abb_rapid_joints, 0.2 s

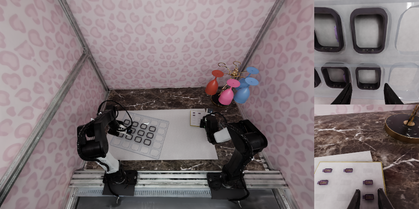R joints 12 104 27 47 17 9, 403 -263 34, 87 -10 -49, -11 -99 1, 27. L joints 13 96 57 -48 0 118, 277 366 36, 2 0 -100, -96 26 -2, 48. Camera -117 36 887, 60 6 -79, 4 -100 -5
T_ROB_R: MoveAbsJ [12.3,104.4,27.0,47.4,17.0,9.2], vmax, fine, tool0;
T_ROB_R: g_MoveTo 26.9;
T_ROB_L: MoveAbsJ [13.2,95.8,56.5,-48.4,0.2,118.4], vmax, fine, tool0;
T_ROB_L: g_MoveTo 47.9;

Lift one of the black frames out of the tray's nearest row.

T_ROB_R: MoveAbsJ [12.1,106.4,26.8,49.4,16.8,9.1], vmax, fine, tool0;
T_ROB_R: g_MoveTo 29.4;
T_ROB_L: MoveAbsJ [12.8,97.0,56.5,-48.0,0.2,118.5], vmax, fine, tool0;
T_ROB_L: g_MoveTo 47.8;
